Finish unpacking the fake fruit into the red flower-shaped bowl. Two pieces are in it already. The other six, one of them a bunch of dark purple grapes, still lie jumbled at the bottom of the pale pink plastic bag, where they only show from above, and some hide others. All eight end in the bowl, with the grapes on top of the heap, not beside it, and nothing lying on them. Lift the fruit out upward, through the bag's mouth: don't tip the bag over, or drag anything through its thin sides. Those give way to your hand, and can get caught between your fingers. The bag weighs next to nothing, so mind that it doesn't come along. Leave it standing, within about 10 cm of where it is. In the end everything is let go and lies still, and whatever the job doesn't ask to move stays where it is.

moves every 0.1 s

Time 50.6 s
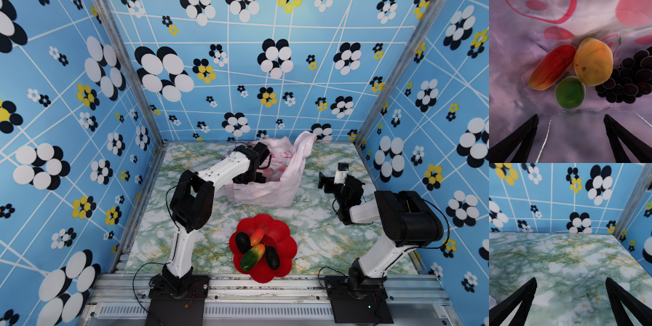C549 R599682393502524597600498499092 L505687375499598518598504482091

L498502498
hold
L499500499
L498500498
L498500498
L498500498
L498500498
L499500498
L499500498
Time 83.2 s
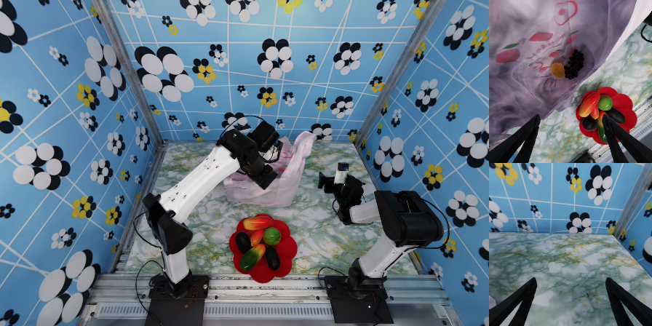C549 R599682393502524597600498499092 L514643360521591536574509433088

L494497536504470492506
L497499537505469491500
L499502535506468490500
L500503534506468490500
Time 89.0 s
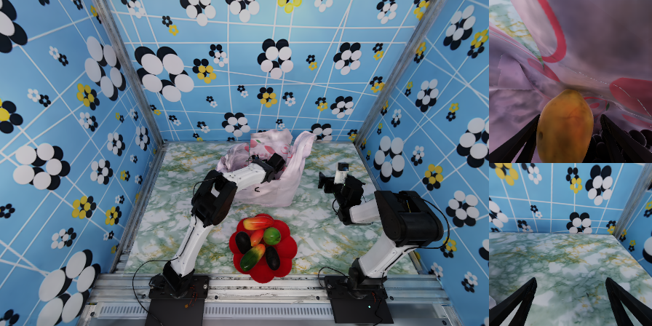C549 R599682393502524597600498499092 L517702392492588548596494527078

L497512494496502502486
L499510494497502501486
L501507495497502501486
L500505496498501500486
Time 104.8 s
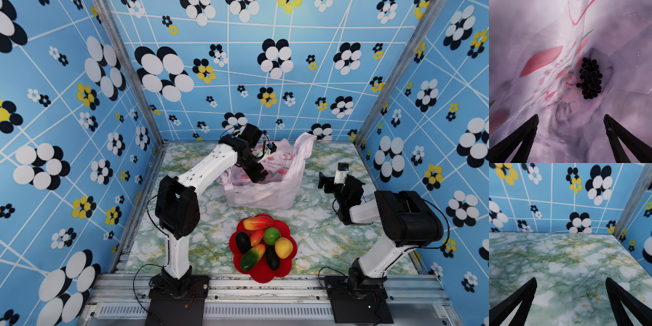C549 R599682393502524597600498499092 L514666381534589530550510414091

L507527510506518508500
L508524510506516507500
L514527506502512506500
L522526502500508505500
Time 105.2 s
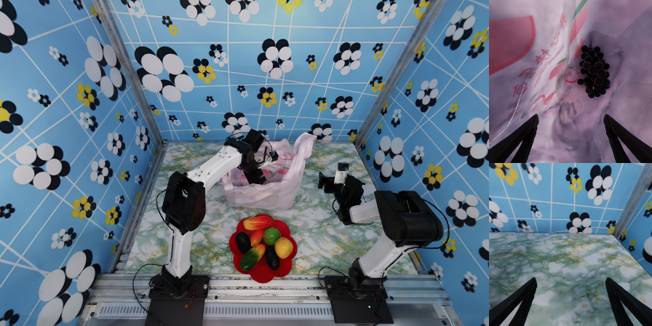C549 R599682393502524597600498499092 L514676382527593525538513409091

L528525499498506504500
L524514500499505501500
L521504501499501498500
L519498501499497497500
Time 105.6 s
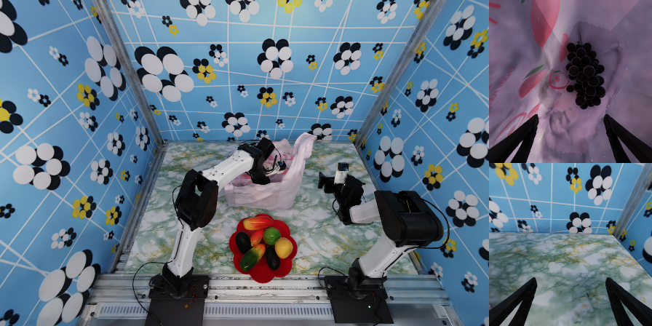C549 R599682393502524597600498499092 L520684380523595519533511406091

L521497502499496496500
L520500500498496496500
L519501498497496496500
L516499499498496496500
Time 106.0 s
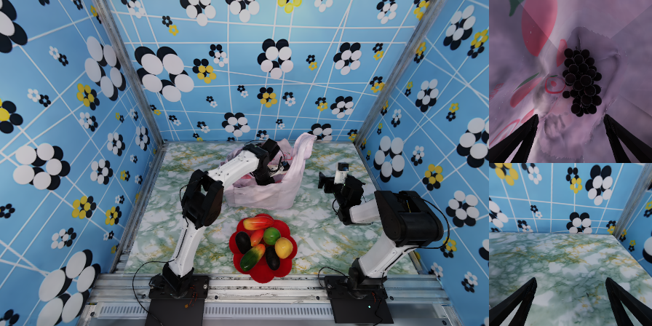C549 R599682393502524597600498499092 L524687379522596517537508408091

L515497501498497496500
L514496501499497496500
L515497501499498496500
L513498500499498496500
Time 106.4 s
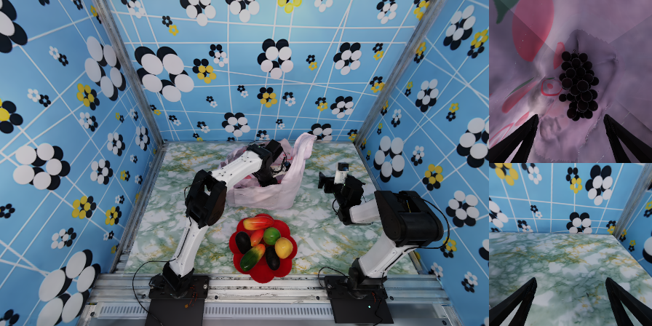C549 R599682393502524597600498499092 L527688378521597515540506409091

L511497501499499496500
L509495503500499496500
L508493504501500495500
L508493504501500495500
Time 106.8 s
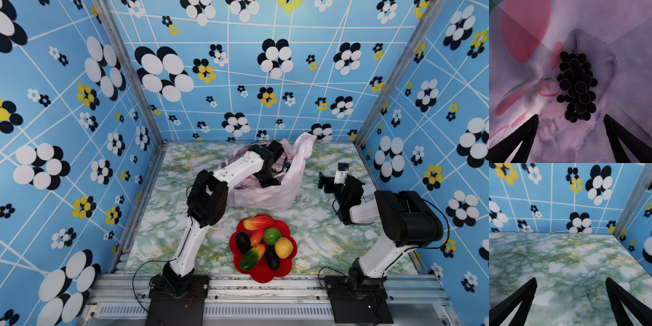C549 R599682393502524597600498499092 L527688378520597514541505409091

L508493504501500495500
L508493503501500495500
L507494503501501496500
L505496503501501497500
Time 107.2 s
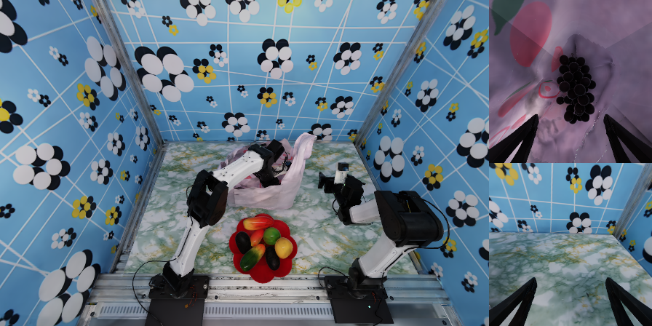C549 R599682393502524597600498499092 L529687378523596514541504409091

L504497503
L502498502
hold
hold
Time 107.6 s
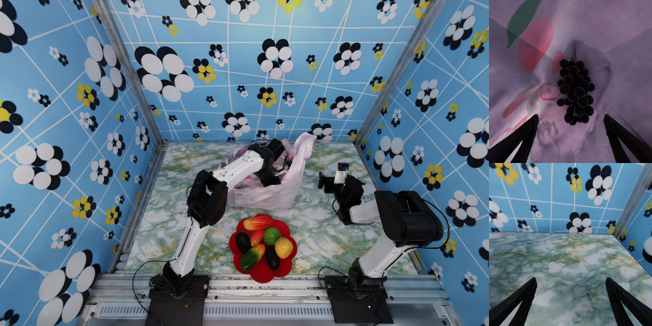C549 R599682393502524597600498499092 L530686378524596515541504409091

hold
L500516497500497500500
L500528494500494499500
L498530493500494500500
L501524495501495500500
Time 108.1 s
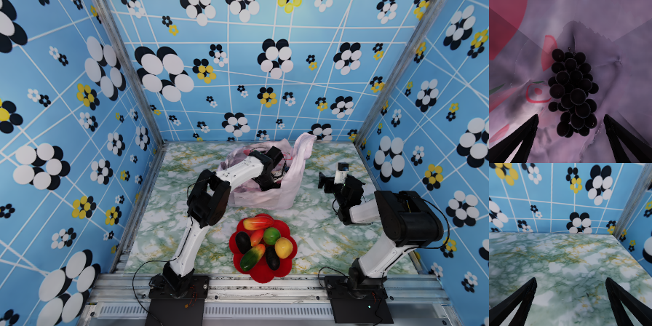C549 R599682393502524597600498499092 L529696376523597513544501410091

L507512504504496498500
L507513506504496498500
L502513502502497500500
L500517500
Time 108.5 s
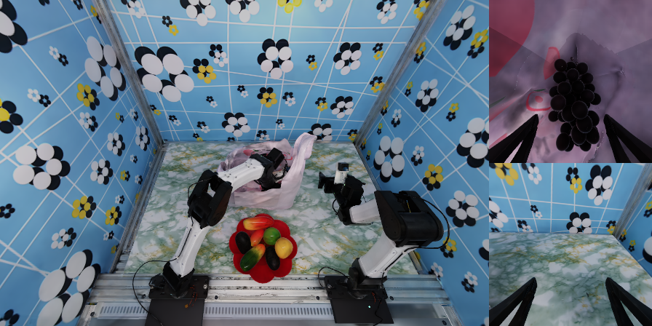C549 R599682393502524597600498499092 L532697378526595517546503411091

L499519499500498502500
L499521498499498503500
L498521497499498503500
L497518497499498503500
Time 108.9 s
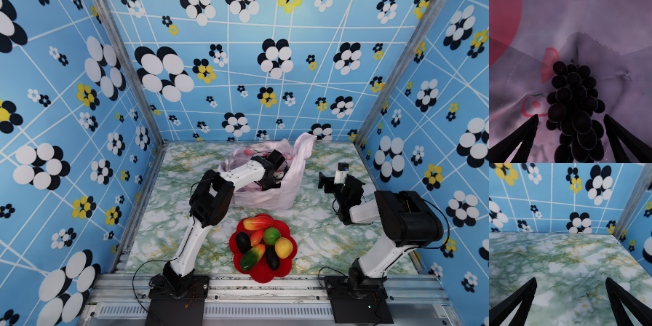C549 R599682393502524597600498499092 L533700379527595518547503412091

L497517497499499503500
L497517497499499503500
L497519497499499503500
L497516497499499503500
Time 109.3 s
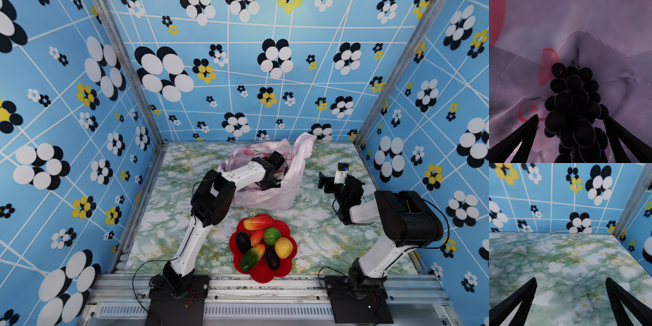C549 R599682393502524597600498499092 L533702379527595518547503412091

L496514496499499503500
L495511496499499503493
L495511495499499503493
L495511496499499503486
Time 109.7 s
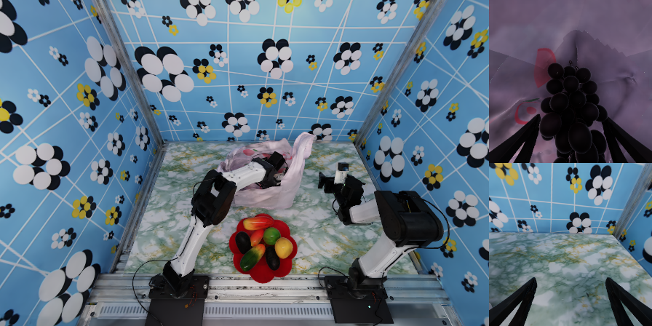C549 R599682393502524597600498499092 L533703379527595518546503412083

L495511495499499503486
L495509496499499503486
L496506498499499502486
L498504498499499502486
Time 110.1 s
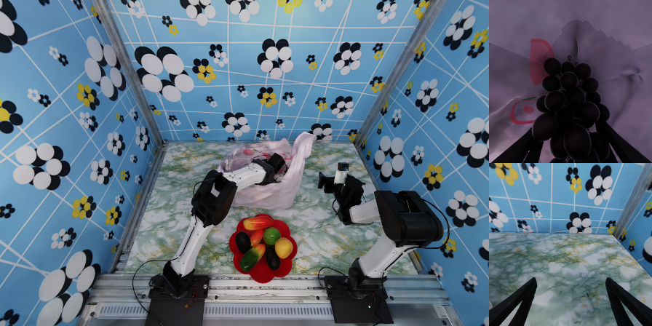C549 R599682393502524597600498499092 L533705379525595518547504412065

L498504497499499501486
L498503497499500501486
L498503498498500501486
L498503498498500501486
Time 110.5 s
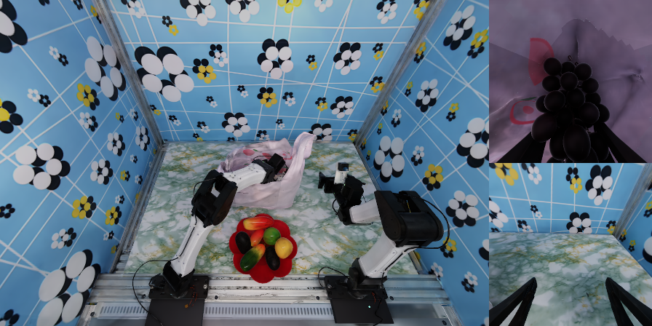C549 R599682393502524597600498499092 L533705379525595519547505412060

L498502497498500501493
L498502497498500501493
L498502497498500501493
L499502497
L498502497
L499502498
hold
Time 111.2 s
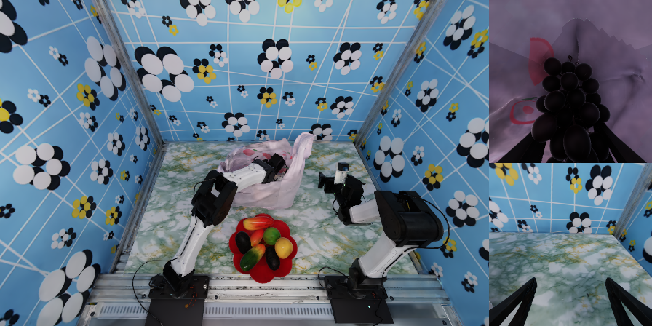C549 R599682393502524597600498499092 L533705379525595519548505412060

hold
L499501498
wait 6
L497491498500501500490
L494481498500502500490
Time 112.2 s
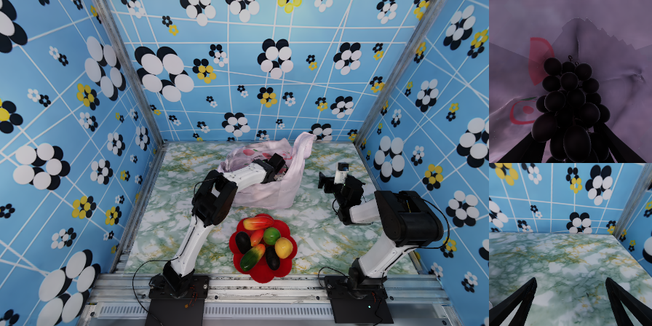C549 R599682393502524597600498499092 L533705379524595518548504412060

L484466497503507499490
L475451496506513499490
L465439499511518498490
L462428508517521495490
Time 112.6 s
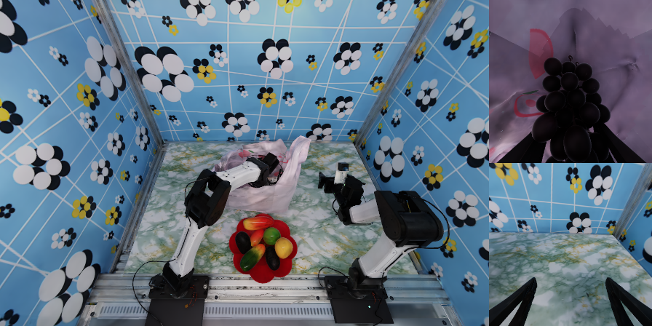C549 R599682393502524597600498499092 L523701373522597510538501408059

L479434516519517492490
L485427521520515492490
L488423523519515493490
L490413520517510494490
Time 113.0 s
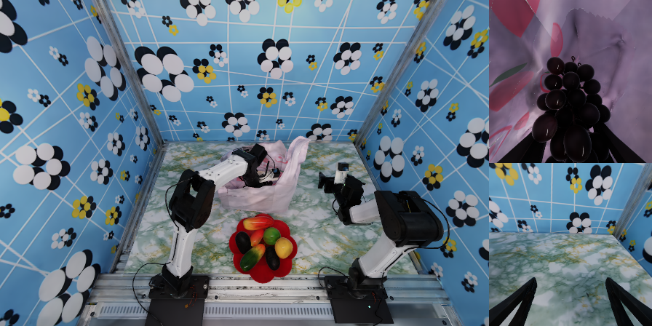C549 R599682393502524597600498499092 L514690375525596512527505404059

L497419520517507493490
L499410519518503492490
L500430512515502494490
L501423507515499494490
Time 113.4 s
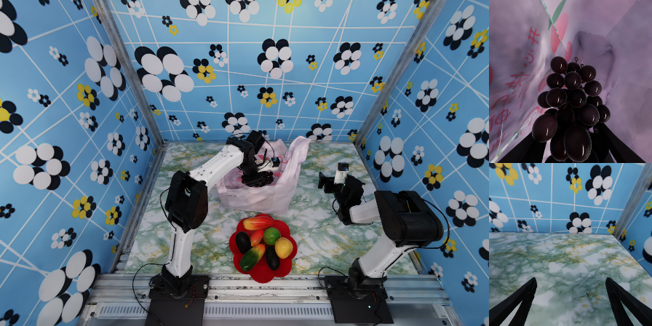C549 R599682393502524597600498499092 L513676378527595516525509404059

L501414502515497494490
L501421503515497494490
L502413499517494492490
L502413489517492493490
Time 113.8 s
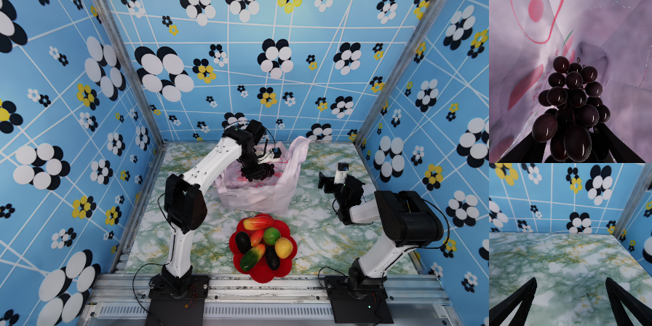C549 R599682393502524597600498499092 L513662377527594520528512405059

L502426492516494494490
L502418489518492492490
L499413487518490491490
L498424492517491492490
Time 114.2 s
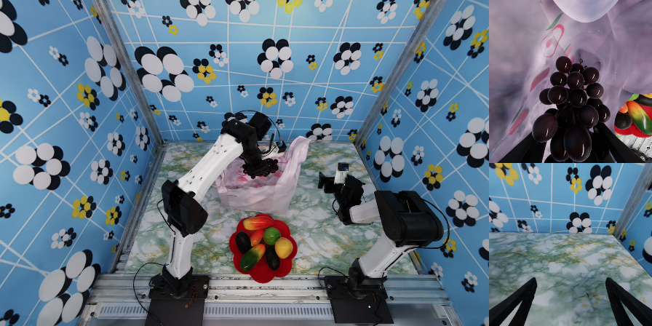C549 R599682393502524597600498499092 L515647372527592526533517407059

L498438497516494492490
L494459501513496494490
L495467504512497495490
L497466506513498494490
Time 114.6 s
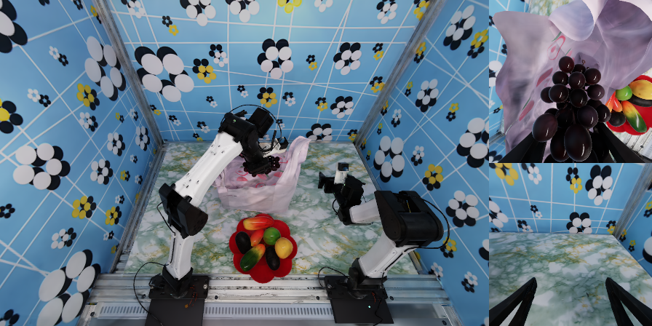C549 R599682393502524597600498499092 L515643370527592528536518408058

L497465507513498494490
L498467507513498494490
L501472507511499494490
L503481506508500495490
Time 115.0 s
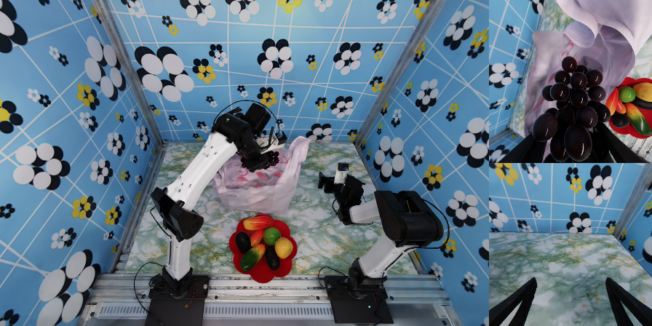C549 R599682393502524597600498499092 L514635370530588537538525411058

L504492506504500497490
L504499504
L503502503
L502502502
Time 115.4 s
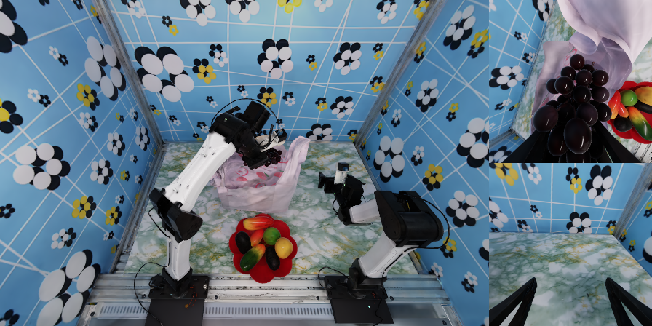C549 R599682393502524597600498499092 L514634371532586540539527412053

L501503501499500500486
L501503501499500501486
L501504500499500501486
L501504500499500501486
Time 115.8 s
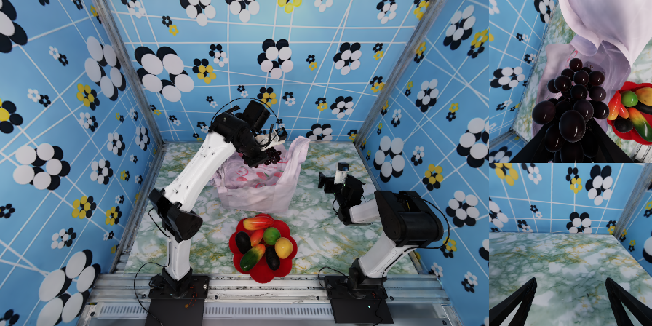C549 R599682393502524597600498499092 L515633371532586541539527412045

L500506500498500501486
L500506500498500501486
L500506500498500501493
L500504499499500501493
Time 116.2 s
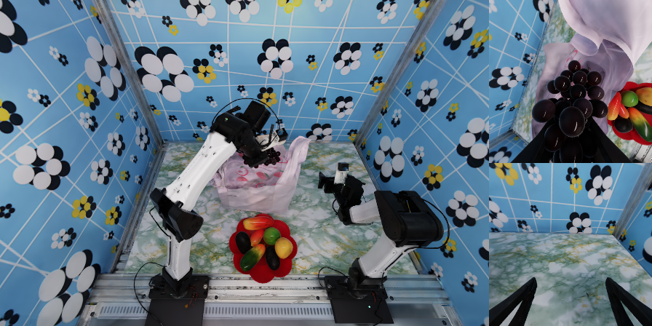C549 R599682393502524597600498499092 L515634372532586540539527412043

L500503499499500501493
L499502498
L499502499
L499502499
L499502499
L499501499
L491502487497503502490
L482503475495506503490
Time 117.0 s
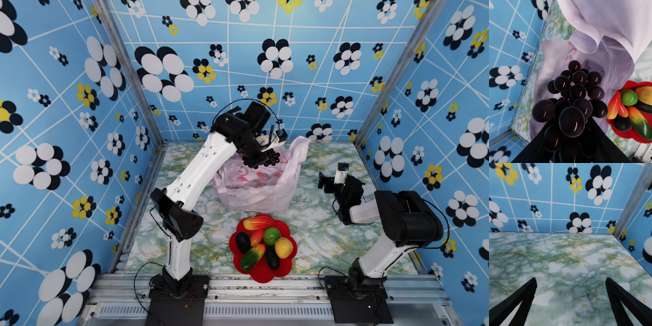C549 R599682393502524597600498499092 L514636371530588538538525411043

L476502465494508504490
L477496455495512503490
L479491452497514502490
L481495452497515502490
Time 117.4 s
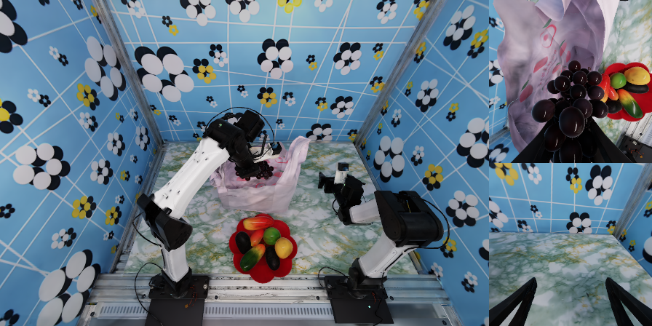C549 R599682393502524597600498499092 L507638359527592529529520407043

L488505453495517503490
L496513453495519503490
L501515455495520503490
L504518458495520503490
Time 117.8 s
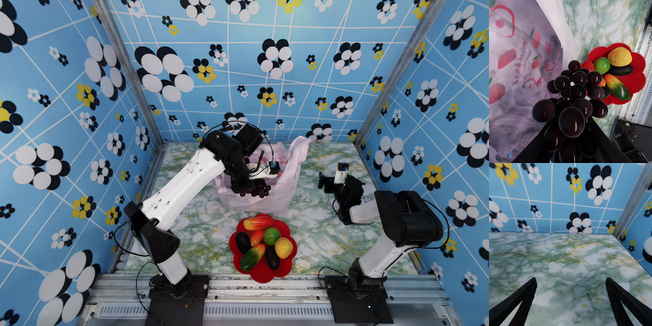C549 R599682393502524597600498499092 L505645346525595517513514402042

L506518462496520501490
L506519466497519501490
L508522469497520500490
L509523472497520499490
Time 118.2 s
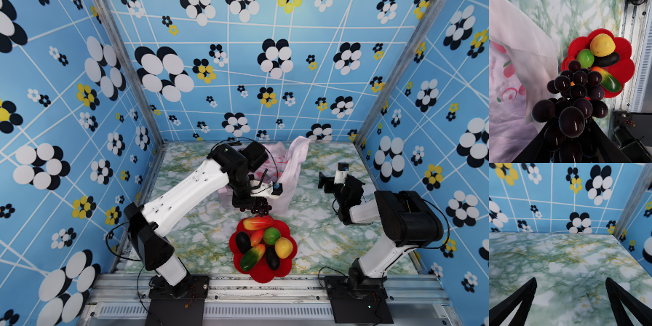C549 R599682393502524597600498499092 L506654336521598507495508400042

L509524473497519498490
L509526474497518498490
L510527475497518497490
L510527476497517497490
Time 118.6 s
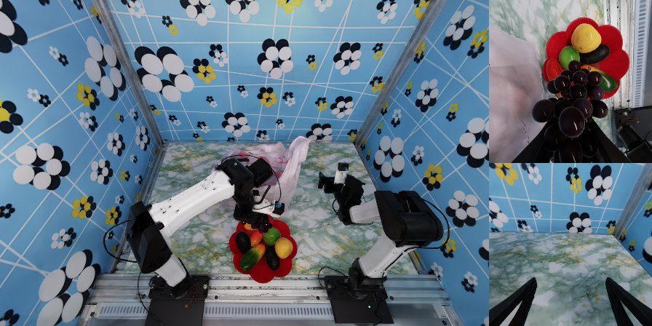C549 R599682393502524597600498499092 L507666328518598498479502402042

L510530478497516497490
L509529481498514496490
L508526484498512496490
L507514490499508495490
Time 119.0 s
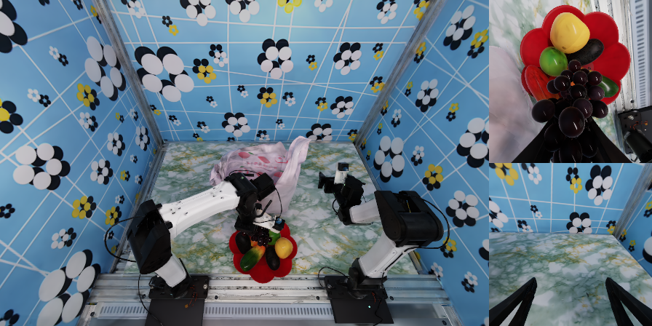C549 R599682393502524597600498499092 L508677323515599493469498405042

L507511493499506495490
L506511493499505495490
L504514492498505497490
L503512491498505497490
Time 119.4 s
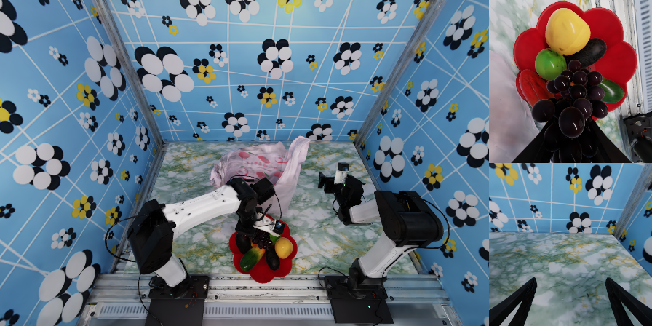C549 R599682393502524597600498499092 L509682323517598493467499406042

L504509492498505497490
L503509493498504497490
L502509493498504498490
L502509493498504498490
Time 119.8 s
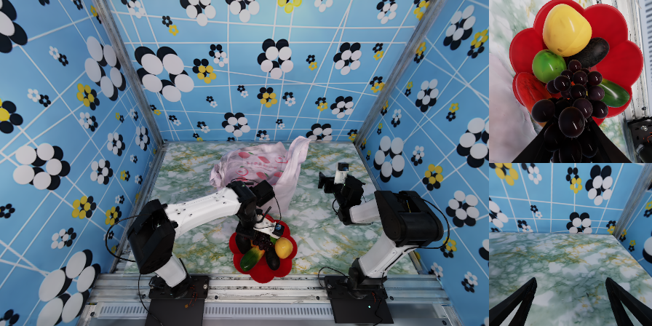C549 R599682393502524597600498499092 L510685323518598493466500406042

L502509493498504499490
L502508493497504499490
L501505493497503499539
L500503493497503499539
